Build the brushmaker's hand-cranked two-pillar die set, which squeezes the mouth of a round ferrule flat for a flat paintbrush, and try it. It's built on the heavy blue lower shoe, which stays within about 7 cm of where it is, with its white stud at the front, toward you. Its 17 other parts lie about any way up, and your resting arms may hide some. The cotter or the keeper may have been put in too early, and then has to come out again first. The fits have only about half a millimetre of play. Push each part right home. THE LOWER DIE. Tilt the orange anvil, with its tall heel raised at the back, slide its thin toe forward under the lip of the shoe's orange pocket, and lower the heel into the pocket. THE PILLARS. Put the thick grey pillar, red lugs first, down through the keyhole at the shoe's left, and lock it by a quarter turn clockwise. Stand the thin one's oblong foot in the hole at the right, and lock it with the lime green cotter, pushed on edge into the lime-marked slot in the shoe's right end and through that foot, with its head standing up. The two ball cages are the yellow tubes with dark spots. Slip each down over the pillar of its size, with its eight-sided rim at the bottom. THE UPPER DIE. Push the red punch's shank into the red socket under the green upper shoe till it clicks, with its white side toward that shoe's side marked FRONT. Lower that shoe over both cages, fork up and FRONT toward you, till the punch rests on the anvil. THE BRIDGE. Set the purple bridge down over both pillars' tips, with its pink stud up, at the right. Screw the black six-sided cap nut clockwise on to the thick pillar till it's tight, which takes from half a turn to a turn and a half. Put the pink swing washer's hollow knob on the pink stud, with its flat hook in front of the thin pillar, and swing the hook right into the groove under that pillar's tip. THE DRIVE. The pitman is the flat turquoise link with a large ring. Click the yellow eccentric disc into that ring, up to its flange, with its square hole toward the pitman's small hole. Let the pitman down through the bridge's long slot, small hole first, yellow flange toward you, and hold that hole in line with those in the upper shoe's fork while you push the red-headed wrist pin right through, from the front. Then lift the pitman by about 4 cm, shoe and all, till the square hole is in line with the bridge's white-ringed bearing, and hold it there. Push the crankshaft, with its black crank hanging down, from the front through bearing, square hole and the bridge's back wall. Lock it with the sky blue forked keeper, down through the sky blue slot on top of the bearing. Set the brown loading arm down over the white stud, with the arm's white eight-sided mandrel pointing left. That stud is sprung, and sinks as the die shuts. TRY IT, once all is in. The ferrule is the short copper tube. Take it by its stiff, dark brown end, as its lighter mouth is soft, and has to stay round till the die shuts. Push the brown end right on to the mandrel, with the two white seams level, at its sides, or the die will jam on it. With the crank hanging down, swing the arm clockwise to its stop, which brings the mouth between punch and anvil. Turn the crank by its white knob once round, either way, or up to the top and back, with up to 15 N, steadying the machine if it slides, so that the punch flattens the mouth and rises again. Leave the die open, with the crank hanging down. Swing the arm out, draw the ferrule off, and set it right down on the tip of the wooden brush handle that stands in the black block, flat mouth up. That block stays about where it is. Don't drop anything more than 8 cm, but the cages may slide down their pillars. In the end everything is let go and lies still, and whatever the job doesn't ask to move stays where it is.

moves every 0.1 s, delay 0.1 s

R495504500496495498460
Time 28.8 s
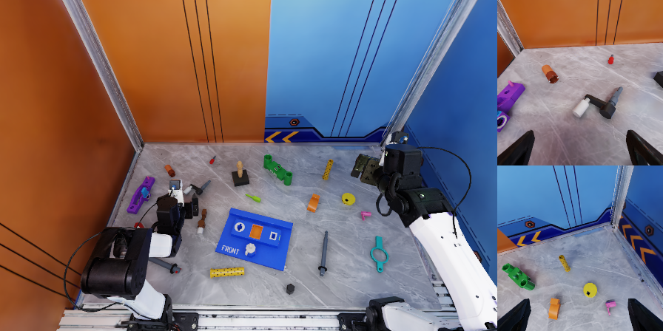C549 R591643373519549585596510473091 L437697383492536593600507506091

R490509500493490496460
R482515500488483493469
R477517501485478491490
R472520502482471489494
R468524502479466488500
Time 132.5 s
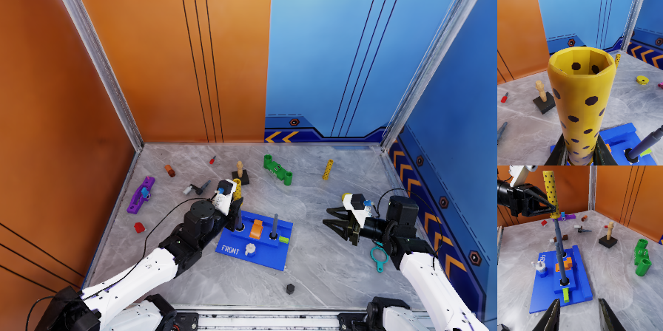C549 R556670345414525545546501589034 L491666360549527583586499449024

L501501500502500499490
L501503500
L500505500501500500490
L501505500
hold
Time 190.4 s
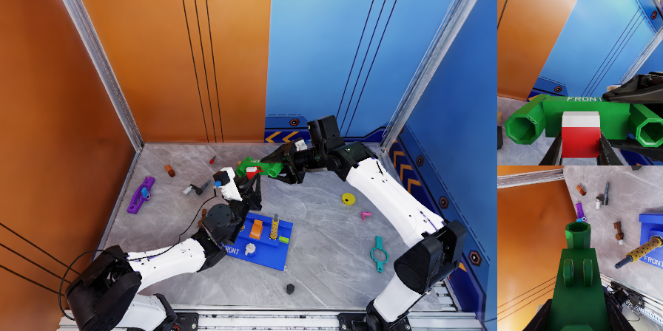C549 R511643368416550520543584468046 L503646366538486592576448461031

R494502494499497501490 L503499500
R495501494499497501490 L503499500
R495501495 L502500500
R496501496
R496501496
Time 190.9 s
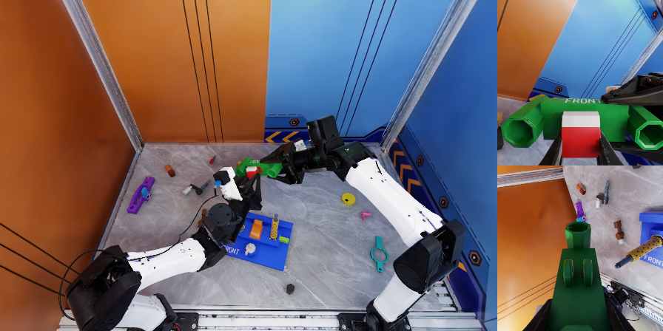C549 R510643368416550519543584468046 L503646366537486592576448461031

R497500496 L502501500
R498500496
R500500498
hold
hold
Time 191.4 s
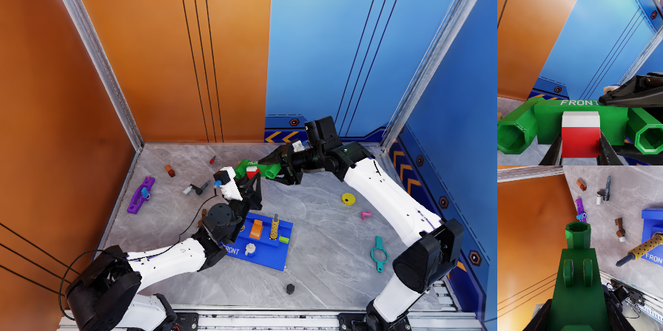C549 R509643367415550517543585469046 L503646366538486592576448461031

hold
hold
hold
hold
R496498490498497502490 L504504504500502501490
R491496480496493503490 L508508509499504502490
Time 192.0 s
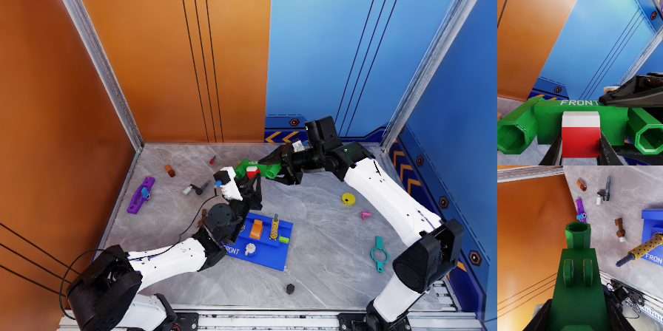C549 R509643367415550518543585469046 L503646366538486592576448461031

R488494472494490504490 L508510508499503503490
R484490465493487506490 L506510506498503503490
R481489457492484507490 L506513504497503504490
R479487450490481508490 L506515504496503505490
R479488452491482507490 L506514504496502505490
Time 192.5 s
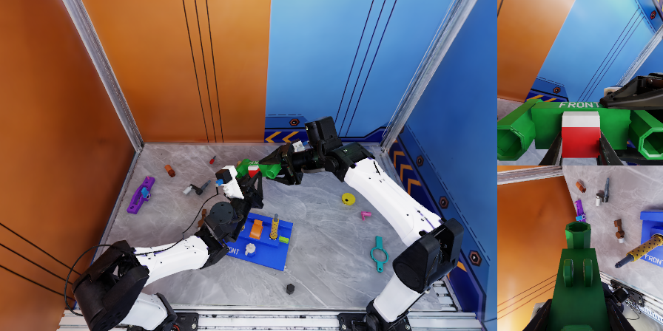C549 R510644368415550518543584468046 L504647368538485591575448460031

R480489455492483506490 L505514504496502505490
R484491466495487504490 L504510503497502504490
R488494477497492503490 L503506502498502502490
R491495481498493502490 L503503501499502501490
R494496485498494502490 L504499499500503500490
R492495481496490503490 L504506501499505501490
R490494476494486505490 L505512502498508502490
R489494479498489502490 L501511503495504504490
R488494481502492500490 L498510502491500506490
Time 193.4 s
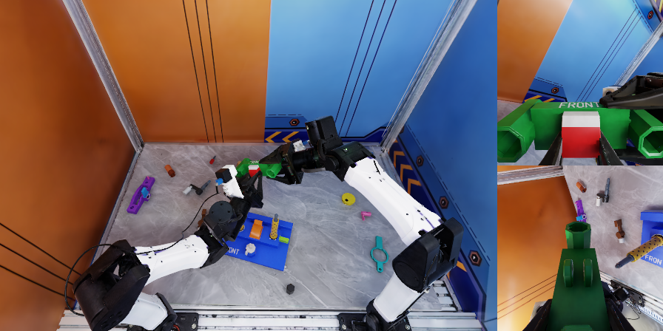C549 R510644368415550518543585468046 L504647369540485590575448458031

R488493477500495501490 L499503500495496503490
R487491473498498503490 L500495498500493501490
R489494472494496504490 L502501499503496499490
R491494471490492505490 L506505499505500498490
R490494475494490503490 L504507501501503500490
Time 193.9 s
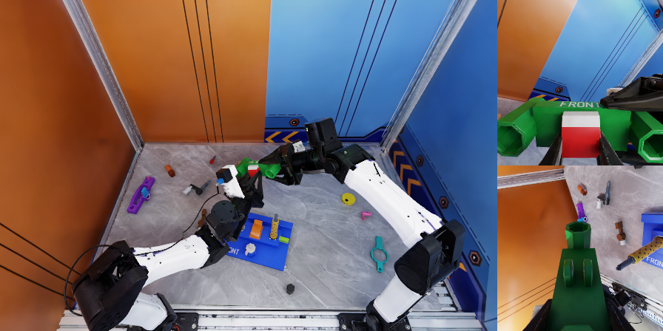C549 R510644368416549521542585468046 L504647369536486592577448462031

R489495475497488502490 L502510500496505503490
R489495479498490501490 L500507498496504503490
R491496482498492501490 L500506497496504502490
R492497486498493501490 L500505497497502501490
R493498489498494501490 L499504497
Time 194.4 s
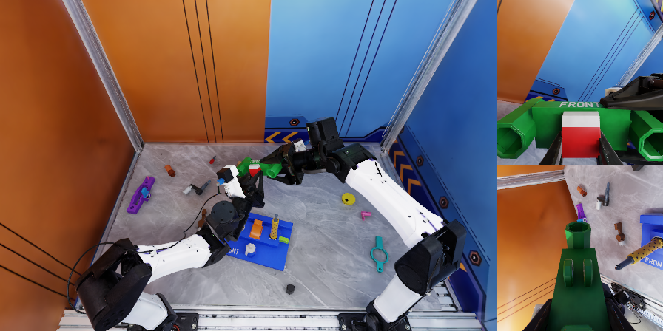C549 R510644368416550521542585468046 L505646369538484591576449460031

R494498492498495501490 L498502497499501500490
R494498492499496501490 L498501497
R495498494499496501490 L498500496
R496499496499497501490 L497500496
R496498496499497501490 L497500496
R496498496499497501490 L497500496
R496499496499497501490 L497500496
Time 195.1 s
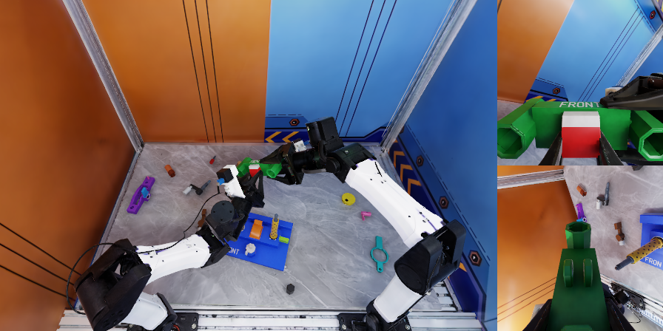C549 R510644368416550521543585468046 L505647369538485591576449460031

R496499496499497500490 L498500496
R497499496499497500490 L498501497
R497499497 L499501498
R498499498
hold
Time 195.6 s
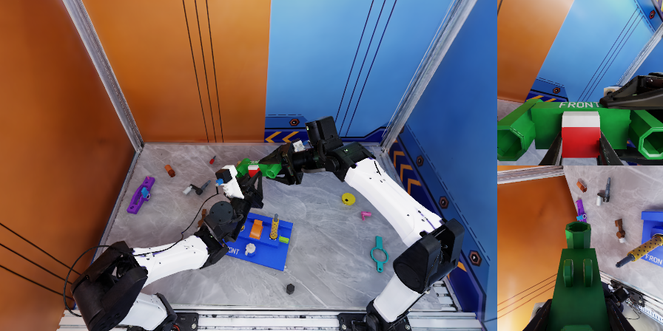C549 R510643368415550518543585469046 L504646368539485591576449460031

hold
hold
hold
R500500502 L500500500
R502500504501501500490 L499499500
R502500504
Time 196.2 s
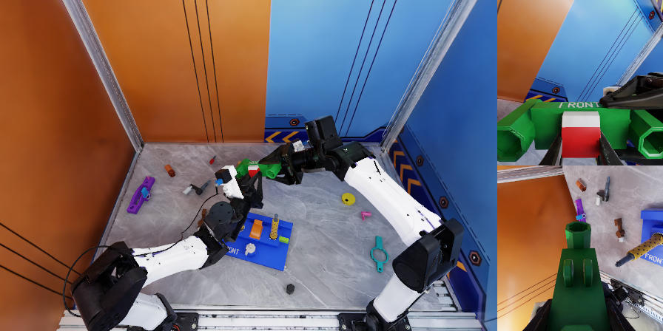C549 R510643367415550518543584468046 L504646368539485591575448459031

R503500505501502500490 L499499499
R503500505
R503501505
R503500505
R503500505
R503500505
R503500505
R503501505
R503501505
R503501505
R502501504
R501501503
